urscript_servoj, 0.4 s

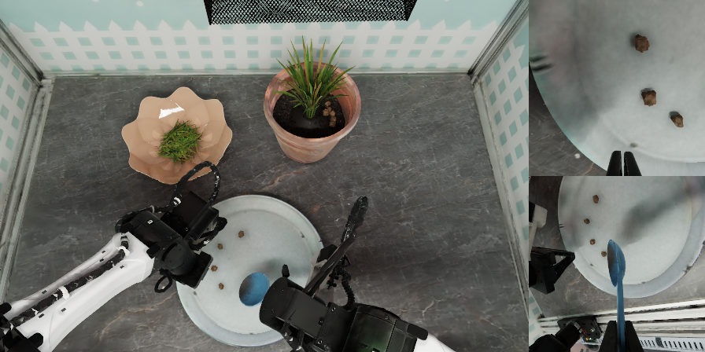R joints 65 68 65 -59 8 91, 139 -58 199, 30 36 -88, -39 -80 -46, 4. L joints -37 95 62 -54 3 -9, 228 121 63, 0 -7 -100, -46 -89 6, 0. Camera 58 -34 916, 40 1 -91, 0 -100 -1
servoj([1.1285, 1.1916, 1.1385, -1.0268, 0.1317, 1.5811]) # right
rq_move(243) # right
servoj([-0.6462, 1.6575, 1.0885, -0.9470, 0.0606, -0.1590]) # left
rq_move(255) # left

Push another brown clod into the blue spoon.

servoj([1.0693, 1.2068, 1.0124, -0.8287, -0.0044, 1.5855]) # right
rq_move(255) # right
servoj([-0.7143, 1.7546, 1.1130, -0.9045, 0.1386, -0.1862]) # left
